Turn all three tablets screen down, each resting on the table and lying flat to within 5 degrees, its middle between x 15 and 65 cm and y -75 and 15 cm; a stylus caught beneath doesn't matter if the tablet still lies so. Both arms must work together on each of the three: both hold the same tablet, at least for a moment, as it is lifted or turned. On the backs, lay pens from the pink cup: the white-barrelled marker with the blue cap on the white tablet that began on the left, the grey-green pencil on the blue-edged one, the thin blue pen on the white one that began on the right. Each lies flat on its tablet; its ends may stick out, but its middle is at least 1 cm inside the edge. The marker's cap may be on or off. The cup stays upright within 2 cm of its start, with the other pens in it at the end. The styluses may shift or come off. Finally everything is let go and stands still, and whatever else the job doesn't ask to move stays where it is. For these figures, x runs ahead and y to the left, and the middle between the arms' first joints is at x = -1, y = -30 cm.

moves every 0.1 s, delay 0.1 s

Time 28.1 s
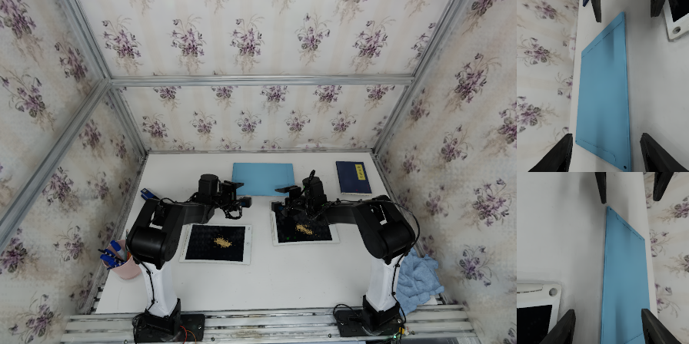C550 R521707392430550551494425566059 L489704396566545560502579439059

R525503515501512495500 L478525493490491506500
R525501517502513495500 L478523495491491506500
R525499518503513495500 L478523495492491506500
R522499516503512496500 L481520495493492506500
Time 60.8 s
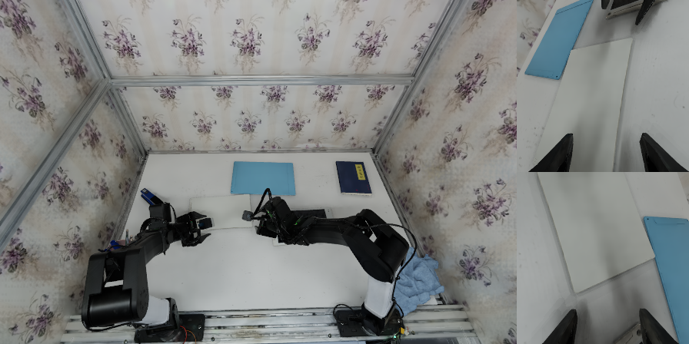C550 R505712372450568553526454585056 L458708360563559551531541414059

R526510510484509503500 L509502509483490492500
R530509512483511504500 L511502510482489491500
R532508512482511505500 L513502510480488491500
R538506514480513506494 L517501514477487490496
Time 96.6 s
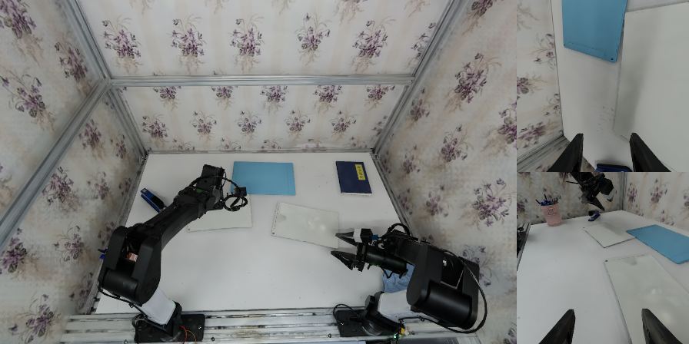C550 R566694337410516540541502591060 L463693385500576565512565425038

R500498500495501505500 L462497490491494505500
R500499500496501504500 L463497487490494504500
R500499500496501503500 L462497483489494504500
R500499500497501503500 L456494482489493504500
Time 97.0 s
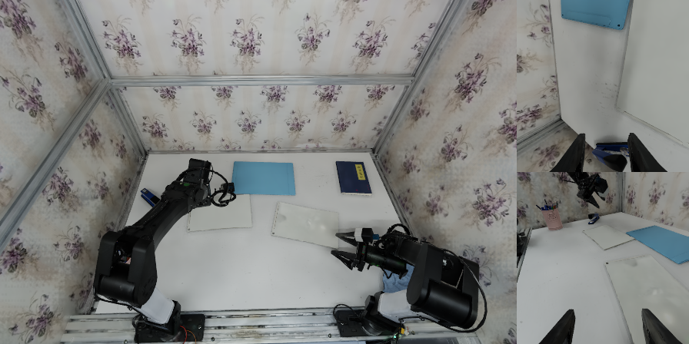C550 R565694337409514540541505591060 L451689385492579561516561423036

R500500500497500502500 L464495483490494503500
L466496480490494503493
L466498477488494503493
L460496474487493503500
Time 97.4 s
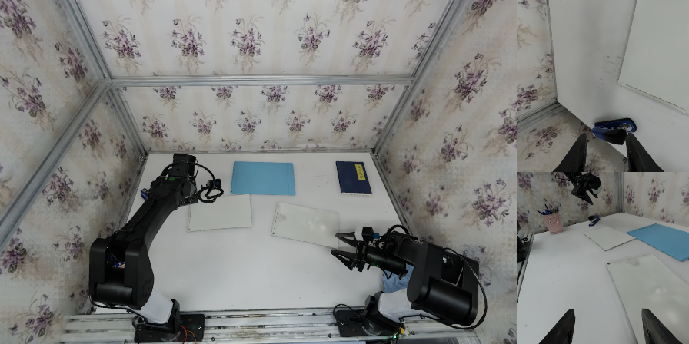C550 R565694337409513540541511590060 L438685382485582556521558421030

R501499501 L466497477489494503500
R501499501 L467498474488494502500
R501499502 L467499470487494502500
L461498468485493502500
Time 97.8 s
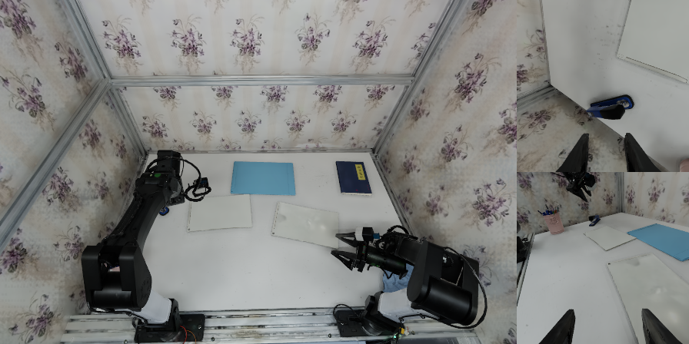C550 R565694337409513540541510591060 L427682377479584549526554420030

L469499471487495502500
L471500468485495501500
L471503464483495501500
L466502461482494500500
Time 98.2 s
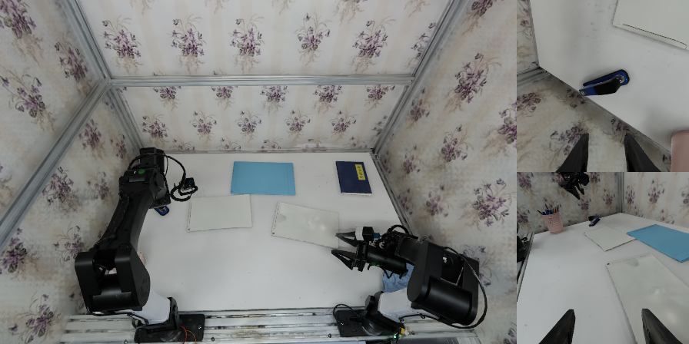C550 R566694337409513540541509591060 L416678371474587541530548418030

L472505465483495500500
L475507462481495499500
L476509459479495498500
L471509455478494497500
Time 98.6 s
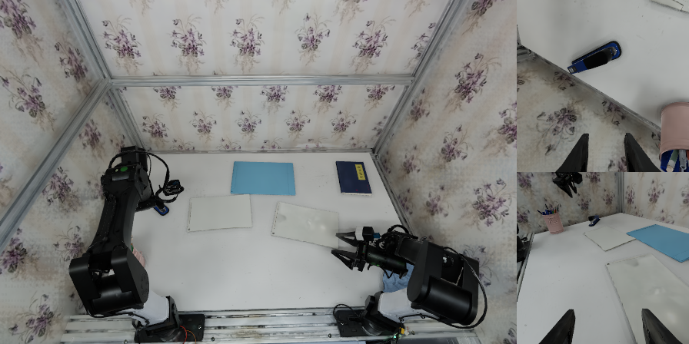C550 R566694337409513540541509591060 L406675363470590531536541416030

L477512461479495497500
L480514458478496495500
L481513456476496494500
L479512454476495493500
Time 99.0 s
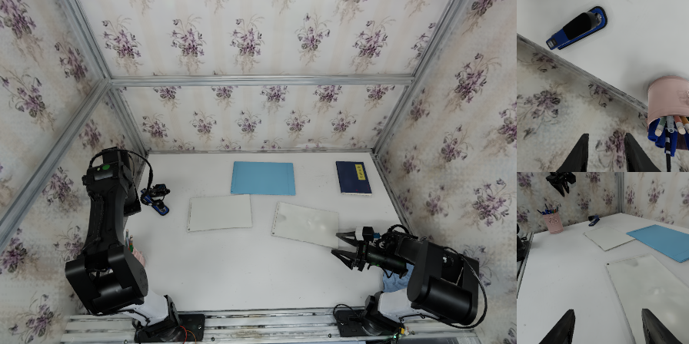C550 R566694337409513540541509591060 L398675355469593519541532415030

L485511461479496494500
L491515464480497493500
L494516467480498492500
L493517469481497491500
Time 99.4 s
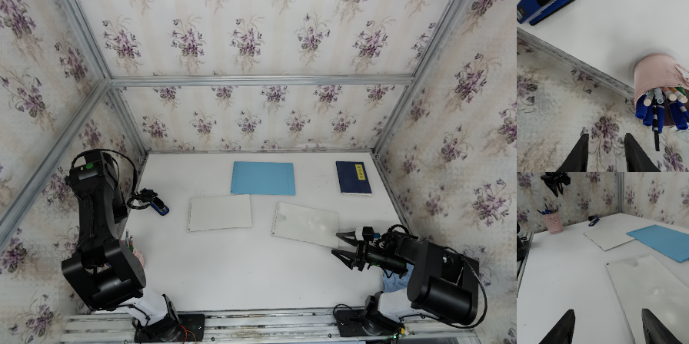C550 R566694337409513540541509591060 L392675347471595507547521414030

L495516472482497492500
L498514475484498492500
L500512477485499493500
L501510480488499493500
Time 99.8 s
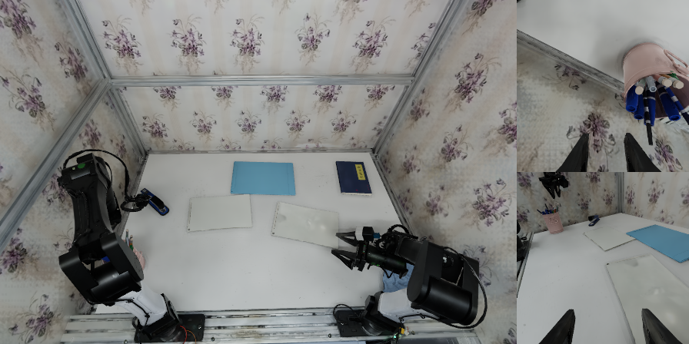C550 R566694337409513540541509591060 L388677342474597498550512414030

L502513483488499493500
L503515485488499493500
L503517486488499493500
L502517486488499493500
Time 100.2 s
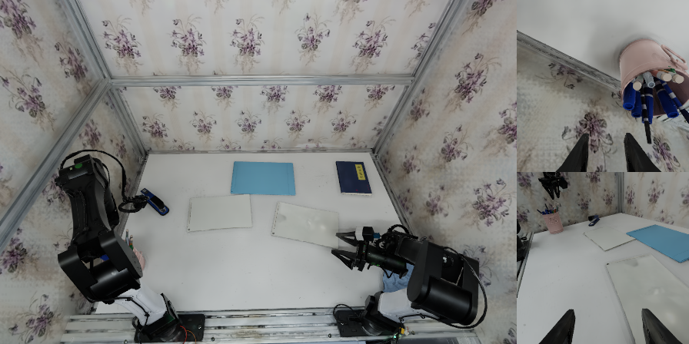C550 R566694337409513540541509591060 L387678341475597495550508414030

L503514486489499493500
L504512486490499494500
L505510486490499494500
L505509486491499494500
